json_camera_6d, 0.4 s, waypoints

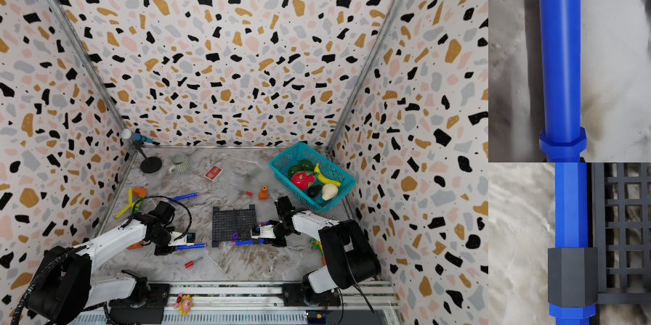R 90 329 869, -50 59 63, -8 -76 65, 16. L -281 344 835, 19 64 75, 8 75 -66, 15. Camera 889, 1 -64 -76
{"right": {"position": [0.090, 0.329, 0.869], "rotation": [-0.863, -0.275, -0.425, -0.077, -0.758, 0.648], "gripper": 0.016}, "left": {"position": [-0.281, 0.344, 0.835], "rotation": [0.979, -0.184, -0.085, 0.083, 0.747, -0.659], "gripper": 0.015}}

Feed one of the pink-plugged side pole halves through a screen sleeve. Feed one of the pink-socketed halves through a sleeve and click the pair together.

{"right": {"position": [0.090, 0.329, 0.869], "rotation": [-0.862, -0.275, -0.426, -0.078, -0.758, 0.647], "gripper": 0.000}, "left": {"position": [-0.279, 0.343, 0.837], "rotation": [0.978, -0.182, -0.102, 0.073, 0.755, -0.651], "gripper": 0.000}}
